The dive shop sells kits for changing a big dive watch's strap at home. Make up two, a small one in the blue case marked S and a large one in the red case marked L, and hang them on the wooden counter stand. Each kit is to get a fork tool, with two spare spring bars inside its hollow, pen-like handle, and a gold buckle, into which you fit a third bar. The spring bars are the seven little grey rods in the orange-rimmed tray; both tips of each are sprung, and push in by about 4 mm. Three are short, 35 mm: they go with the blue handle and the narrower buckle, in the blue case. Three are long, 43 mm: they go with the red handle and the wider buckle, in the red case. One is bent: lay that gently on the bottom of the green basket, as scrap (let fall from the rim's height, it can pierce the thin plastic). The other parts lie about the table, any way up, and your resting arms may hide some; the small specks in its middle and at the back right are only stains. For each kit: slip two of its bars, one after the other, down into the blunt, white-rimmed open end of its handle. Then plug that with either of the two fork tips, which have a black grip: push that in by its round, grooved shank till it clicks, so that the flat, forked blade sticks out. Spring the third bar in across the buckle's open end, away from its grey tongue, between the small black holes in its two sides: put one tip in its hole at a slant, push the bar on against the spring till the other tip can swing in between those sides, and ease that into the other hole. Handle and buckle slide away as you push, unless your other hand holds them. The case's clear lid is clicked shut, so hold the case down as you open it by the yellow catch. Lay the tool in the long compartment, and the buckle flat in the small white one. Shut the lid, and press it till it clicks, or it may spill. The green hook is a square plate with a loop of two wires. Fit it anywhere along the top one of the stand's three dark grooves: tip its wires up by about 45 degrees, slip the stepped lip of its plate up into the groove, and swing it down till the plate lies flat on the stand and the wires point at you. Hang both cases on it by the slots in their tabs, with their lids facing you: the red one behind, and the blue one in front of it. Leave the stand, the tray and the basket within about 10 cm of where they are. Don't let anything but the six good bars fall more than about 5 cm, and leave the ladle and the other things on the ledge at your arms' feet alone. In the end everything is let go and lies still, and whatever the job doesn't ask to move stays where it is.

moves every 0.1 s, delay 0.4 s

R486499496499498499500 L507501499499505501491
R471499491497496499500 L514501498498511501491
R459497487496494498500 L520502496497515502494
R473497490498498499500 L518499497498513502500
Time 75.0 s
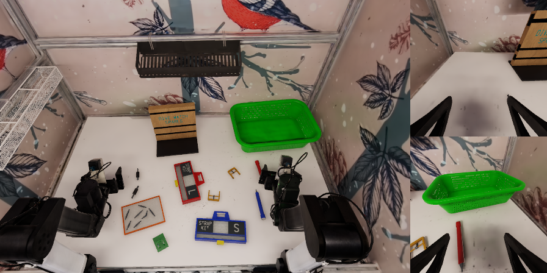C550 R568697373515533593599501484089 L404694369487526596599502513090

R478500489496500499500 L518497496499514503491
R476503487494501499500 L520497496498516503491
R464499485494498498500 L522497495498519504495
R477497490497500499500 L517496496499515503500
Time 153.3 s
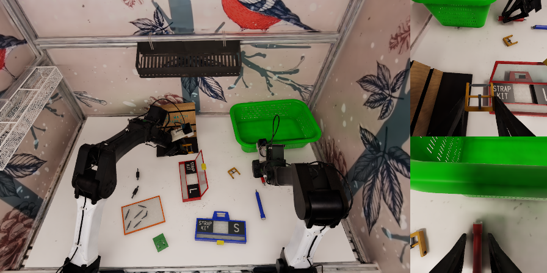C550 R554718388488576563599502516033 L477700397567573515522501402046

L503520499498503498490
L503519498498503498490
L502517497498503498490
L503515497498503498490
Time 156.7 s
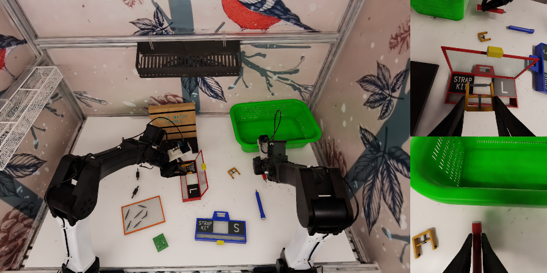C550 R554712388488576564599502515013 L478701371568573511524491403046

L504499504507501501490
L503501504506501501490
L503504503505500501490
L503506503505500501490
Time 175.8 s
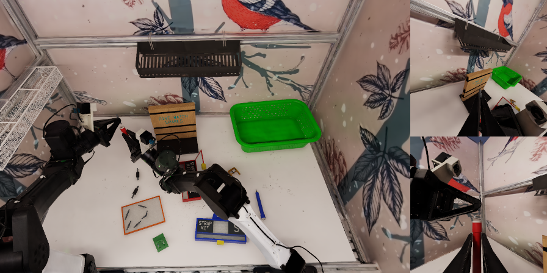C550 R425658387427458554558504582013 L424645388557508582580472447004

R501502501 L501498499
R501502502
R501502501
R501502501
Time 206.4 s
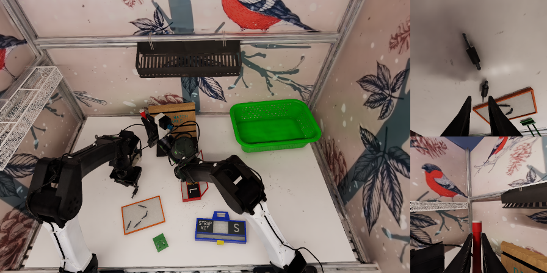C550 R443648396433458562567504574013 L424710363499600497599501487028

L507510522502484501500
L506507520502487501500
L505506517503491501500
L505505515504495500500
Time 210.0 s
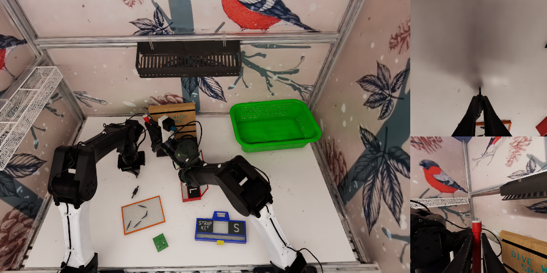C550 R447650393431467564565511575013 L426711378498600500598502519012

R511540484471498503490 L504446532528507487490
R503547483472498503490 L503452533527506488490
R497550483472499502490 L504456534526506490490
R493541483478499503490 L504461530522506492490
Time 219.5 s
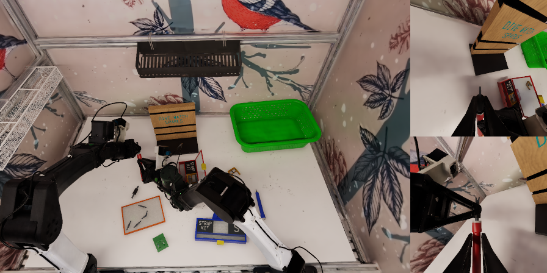C550 R432692380425500566551563559013 L432686387536572560592461491012

L502512488
L503512488496500500490
L504513489496500500490
L504513489496500500490
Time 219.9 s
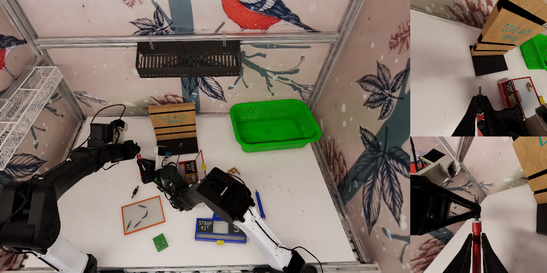C550 R432692379424500565550563559013 L431686387535570563592461492012

L504513489495501501490
L503511492495501501490
L503509494495501501490
L503507497495501501490
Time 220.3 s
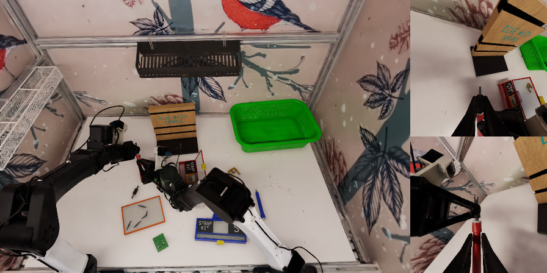C550 R432692379424500565550563559013 L431686386535569564592461492012

L502505499495501501490
L502505499495501501490
R501499502 L503505499495501500490
R501500502 L503506499496501500490
R501500502 L503506499496502500490
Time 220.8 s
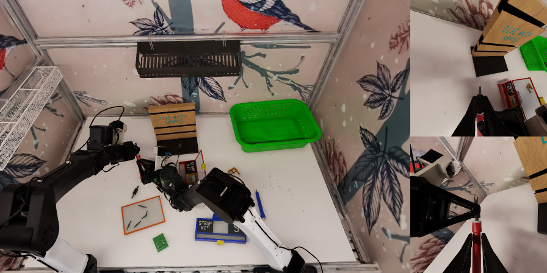C550 R432692379424500565550563559013 L431686386534569564592461493012

L503506499496502500490
L503506499496502500490
L503507499496502500490
L503507498497501500490
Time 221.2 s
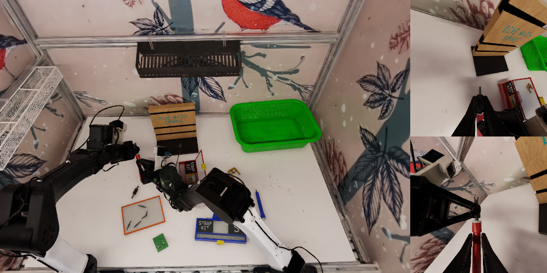C550 R431692379424499565550563560013 L431685386534570564592462493012

L503507498
L502505498
L502505498
L502504497
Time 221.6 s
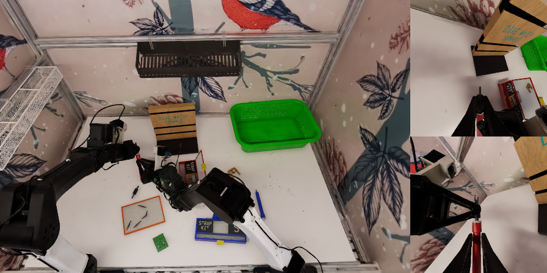C550 R432692379424500565551563559013 L431686387534571562592461494012

L502504497
L502503498
L502504498
L504500494502502500490
L506496490505502499490
L504497489506502498490
R499498498 L504499486504501498490
R500498499 L505501483
R500498499 L506504481500502498490
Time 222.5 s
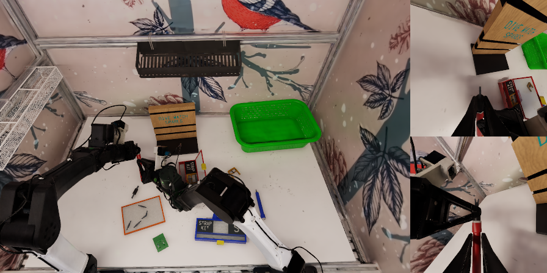C550 R432692380425500566552563558013 L432687386534571562592462493012

R501498500 L506504482498502498490
R502498501 L507504483497503497490
R502498502 L508505484497504497490
R502498502 L508505484497504497490
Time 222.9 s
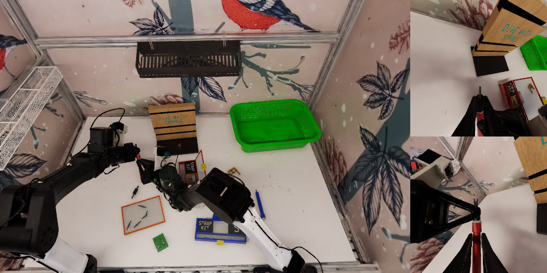C550 R431692379424500565551562560013 L431687385533567566592462492012

R502498502 L506508487494503498490
R502498502 L504511490491503498490
R502498502 L503513491490502498490
R502498502 L503511494491502498490
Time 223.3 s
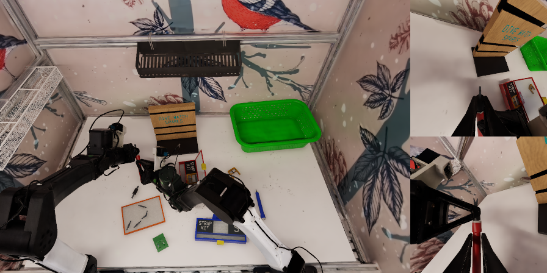C550 R431692379424500565552561560013 L431686385533567567592463492012

R502497502 L503508495493502498490
R502496502 L503504497494503498490
R502495501 L502501499495503498490
R502495501 L502500499497502497490
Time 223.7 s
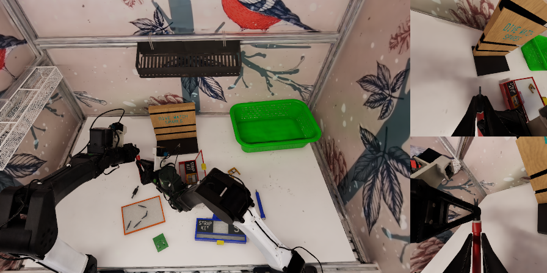C550 R431693379424501565552561560013 L431687385532569565592463493012

R501495500 L501499498498502497490
R500496499 L501499497
R500496499 L501499497
R500497499 L500500497
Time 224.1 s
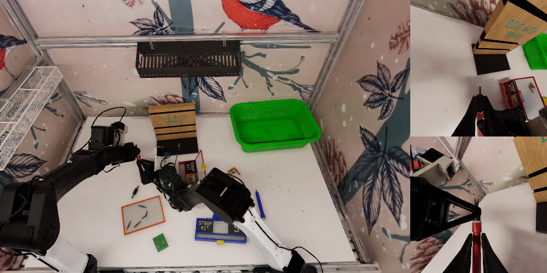C550 R432693380424501566552562559013 L431687386533571562592462494012

R500497499 L500500496
R500497499 L500501496
R500498499 L500501496
R500498499 L500501496
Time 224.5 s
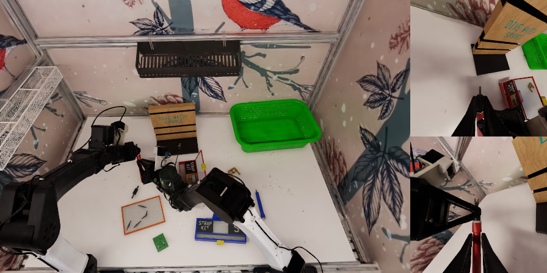C550 R432693380425501566551563558013 L431687386534571562592462493012

R500498499 L500501496
R500498499 L500501496499501498515
R500498499 L500501496499501498515
R500498499 L500501496499501498513
R498506497 L494497504503498500500
R497508496498499497490 L491496507504497502500
R497508496498499497490 L491496507504497502500
R497508496498499497490 L490484502506498502500
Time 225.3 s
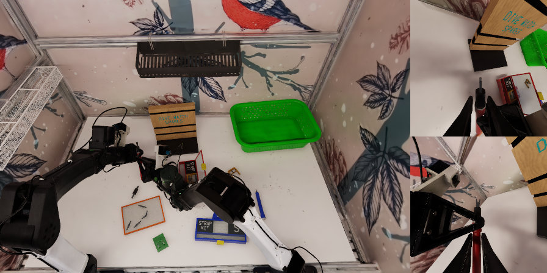C550 R433690381425496566550563560013 L434688383538572557591458492024

R498508497498500497490 L487472497508498503500
R510510498495501491490 L485468492507498503500
R521513498492502485490 L485465491507498502500
R530513497490503480490 L489482495503498502500
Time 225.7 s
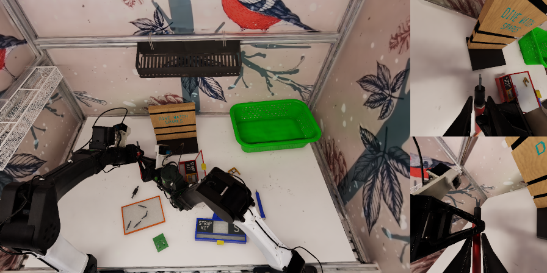C550 R433690381425497566550563560013 L434689383539572557590458491024

R533509497490503478490 L492499499499498501500
R535510498490504477490 L495505501
R536517496489504474490 L496503503
R536523493488504472490 L496502504
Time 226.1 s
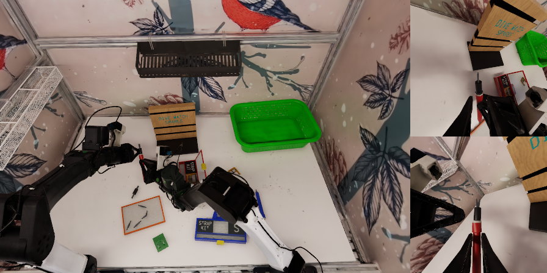C550 R436692379426508566556562555013 L431681380538570561591459491024

R536526490487505471490 L496500504
R538526489487505470490 L496500504
R540525489487506470490 L496500504
R541525488487507470490 L496499504
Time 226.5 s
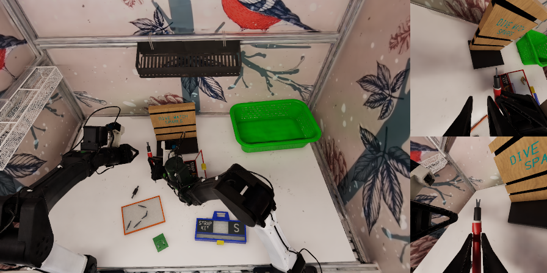C550 R446689379431525568568555548013 L431682380537571560591459491024

R541523489487507470490 L497498504
R538520489487508470490 L498497503
R536514491489509471490 L499497503
R535514492489510472490 L499497503
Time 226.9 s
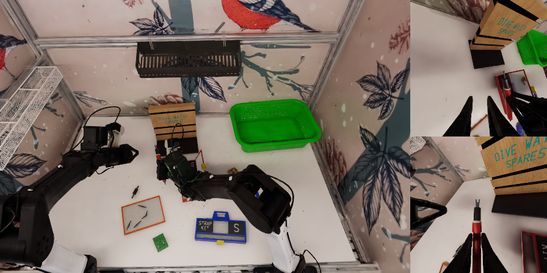C550 R455691376443547568582542540013 L430683380537571559591459492024

R537517492489511472490 L499497503
R533524494490512475490 L499497503
R528530495491511478490 L499497503
R524537495491510480490 L500497503
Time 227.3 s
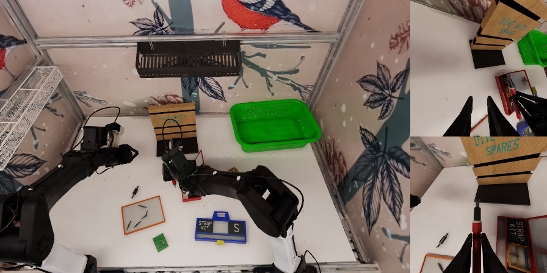C550 R465694375463564567593524529013 L430683380537572559591459493024

R519540494491508483490 L500497502
R515536493493505486490 L500497502
R511529494495503490490 L500497502
R507525495496502492490 L500497501
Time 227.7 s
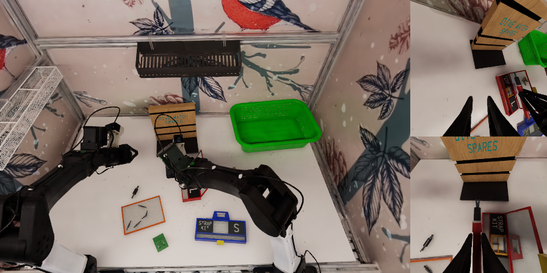C550 R471696376480572566598511518013 L430683380536572560591460493024

R506526495497502493490 L500498501
R506528495497502493490 L500498501
R506528495497501494490 L500498501
R506526494497501494490 L500498501
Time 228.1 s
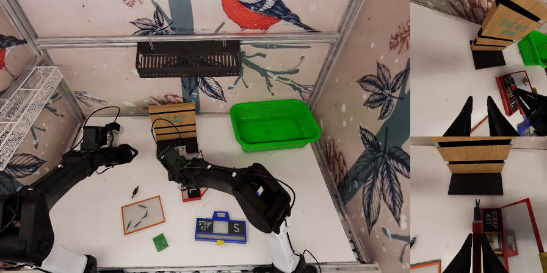C550 R474700376486575564599505515013 L430683380536571560591460493024

R506525493497501494490 L500498501
R507525493496501493490
R507525493496501493490
R507525492496501493490
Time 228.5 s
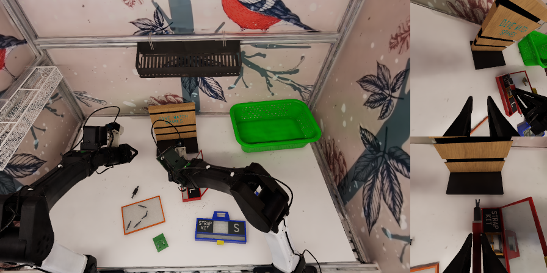C550 R474702376487575565599505514013 L430683380536571560591460493024

R507524493496501493490
R507521493497500493490
R506514493497500495490
R505507495498500497490
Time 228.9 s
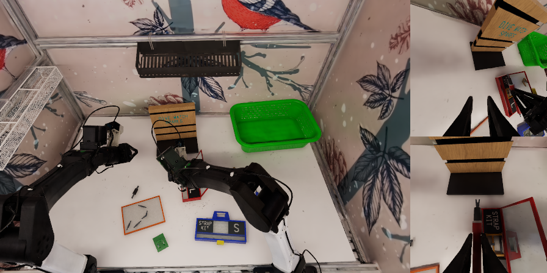C550 R474703377487575564599505514013 L430682381536571560591460493024

R503502498
hold
hold
hold
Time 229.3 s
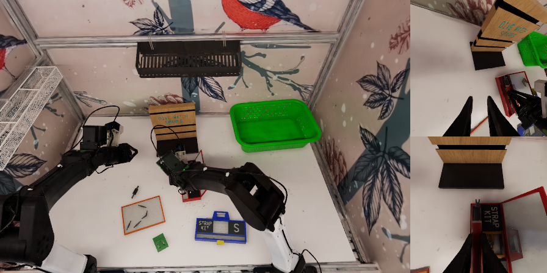C550 R475708375491578562599501513013 L430682381536571560591460493024

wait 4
R498503499500499500490
R497506497
R496508496500498500490
R494509496
R493506498
R493507500
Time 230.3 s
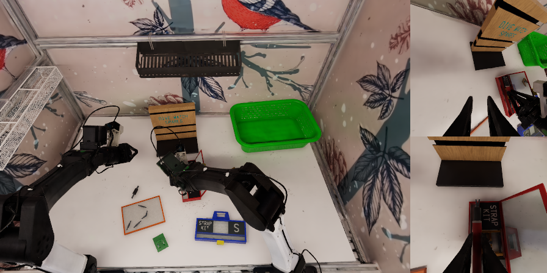C550 R476709374492578562599499513013 L430682381536571560591460492024

R494507502
R495508502
R495506502
R495503502
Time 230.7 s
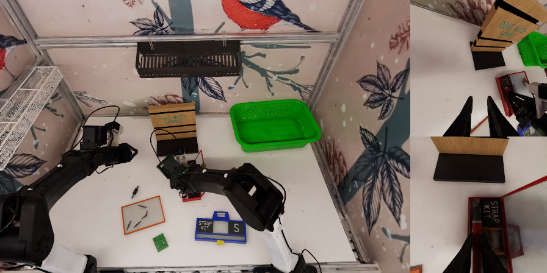C550 R476711373492579561599499514013 L430682381536571560591460492024

R496502501
R496501501
R496501501
R496501501
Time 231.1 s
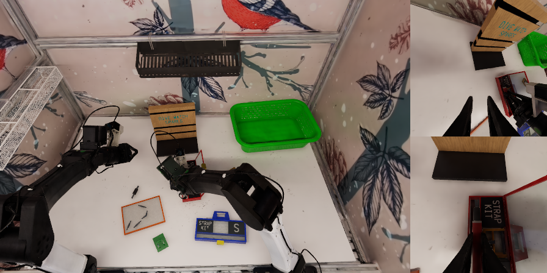C550 R475713373492579561599499514013 L430682381536571560591460492024

R497500501
R498500500
hold
hold
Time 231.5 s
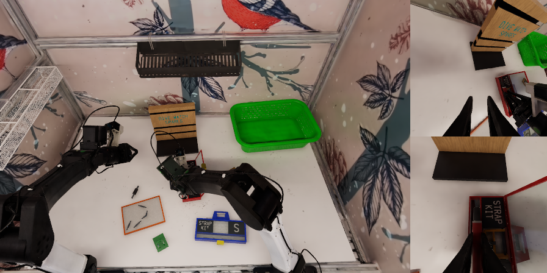C550 R475713373491578562599499514013 L430682381536571560591460492024

hold
hold
hold
R500500500500499499515
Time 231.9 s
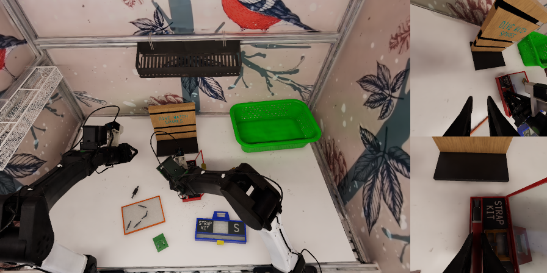C550 R474713373491578562599500515013 L430682381536571560591460492024

R500500500500499499515
R500500500500499499513
hold
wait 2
R499476501501500501500
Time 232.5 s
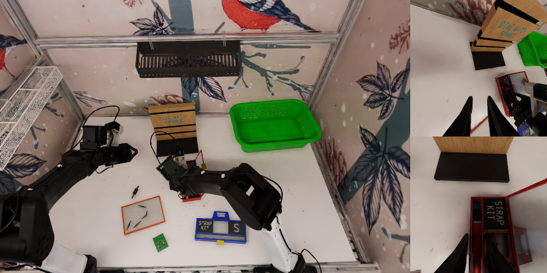C550 R474713373491578562599500515026 L430682381536571560591460492024

R497452502502500503500
R499437498498499506495
R500424495496498509495
R510420491492498511489
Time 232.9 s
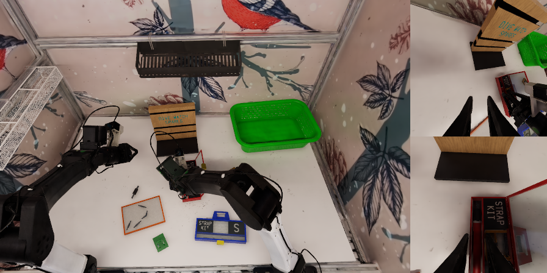C550 R474713373491578562599499516026 L430682381536571560591460492024

R522427488488498509491
R538440489485497507490
R550449490483497506494
R553469490483496504490
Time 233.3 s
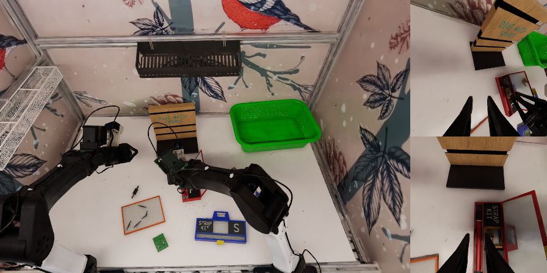C550 R473696372485578560598504518018 L430682381536571560591460492024

R550484489483496502494
R545494488484495501500
R540508491485495499500
R537516495486495498500
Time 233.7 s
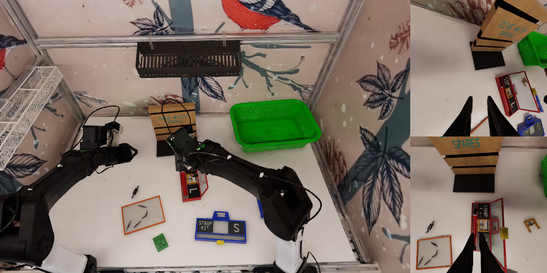C550 R486681372481584550598512516000 L430682381536571560591460492024

R534520496488495497500
R524527495489496496500
R515532494490497495500
R508535494490497494500
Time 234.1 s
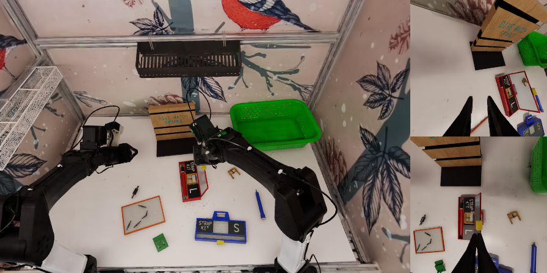C550 R500683373482590539598512516000 L430682381536571560591460492024

R505532495491498495500
R505522497494499497500
R504516498496500498500
R504513500
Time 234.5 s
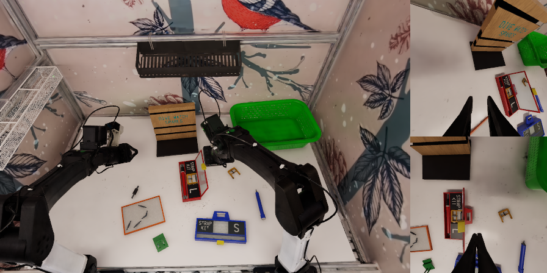C550 R506691373487594531598508517000 L430682381536571560591460492024

R503513502
R503514501
R503513501
R503512502
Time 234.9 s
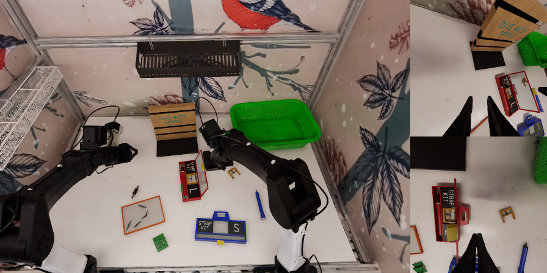C550 R506696373489596528598506518000 L430682381536571560591460492024

R504510502
R504509501
R504507500
R504505499
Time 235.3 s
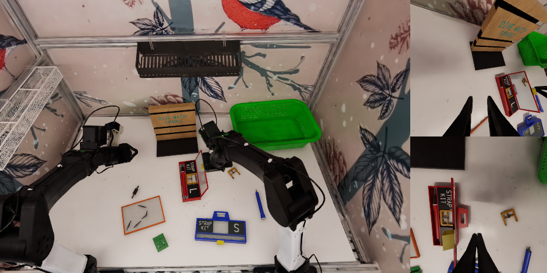C550 R506700373489596527598506518000 L430682381536571560591460492024

R505505499
R505504498
R505504498
R504504498
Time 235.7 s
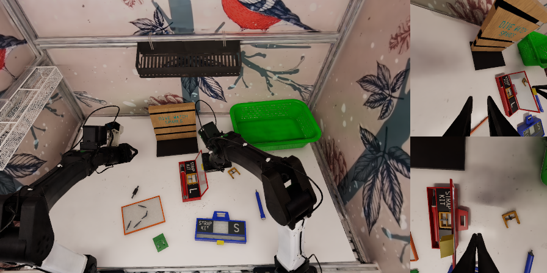C550 R505701374489596528598506518000 L430682381536571560591460492024

R503503498
R503503498
R501501498
R500501498
R500500498
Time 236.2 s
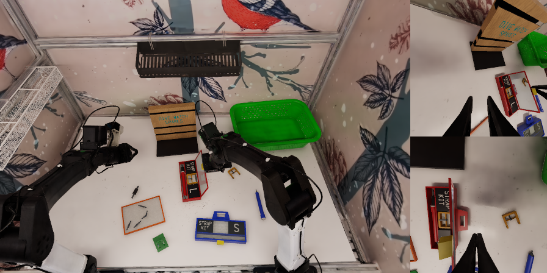C550 R506702374490596527598506518000 L430682381536571560591460492024

hold
R488496497500500500500
R476492496501501500500
R466491496
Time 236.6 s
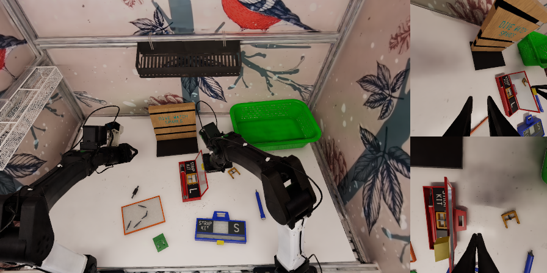C550 R506702374490596526598506518000 L430682381536571560591460492024

R457489498503501500500
R457490499503502500500
R460493499503503500500
R462498498502503500500
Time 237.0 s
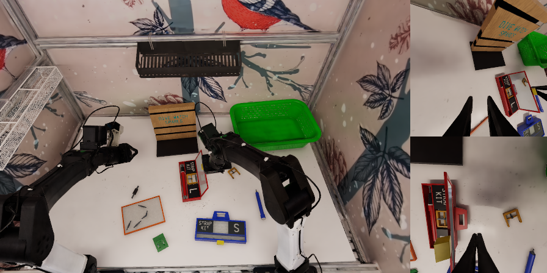C550 R503703372490597524598505518000 L430682381536571560591460492024

R462501497502503500500
R464507498503503500500
R465512499503503501500
R471515500503503501500
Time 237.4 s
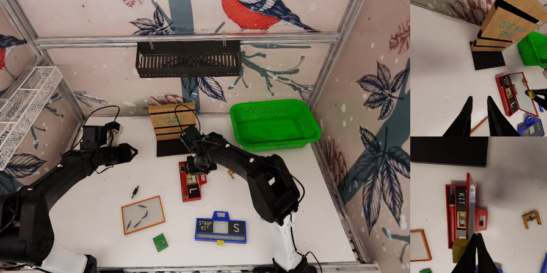C550 R490702371490596525598505519000 L430682381536571560591460492024

R474516504504503502500
R480511507505503502500
R484507508506503503500
R486504508506503503500
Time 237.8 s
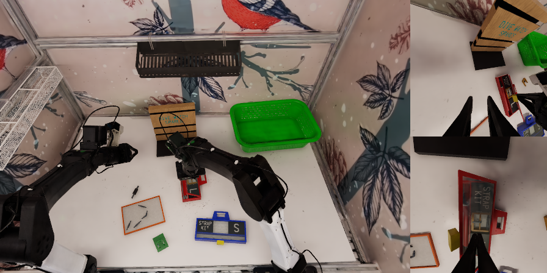C550 R481709368492597522598504519000 L430682381536571560591460492024

R487506507506502503500
R490506505505502501500
R492505503504501501500
R494505501
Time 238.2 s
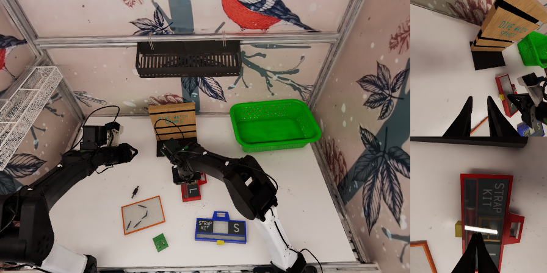C550 R478714368492597523598504518000 L430682381536571560591460492024

R495505501
R495497500
R495488500
R496479500
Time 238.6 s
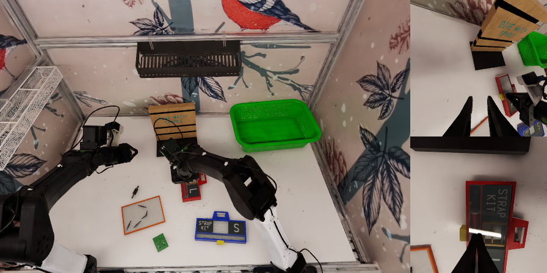C550 R476714369490596526598505518000 L430682381536571560591460492024

R496471500
R496472502
R496477501
R497483500
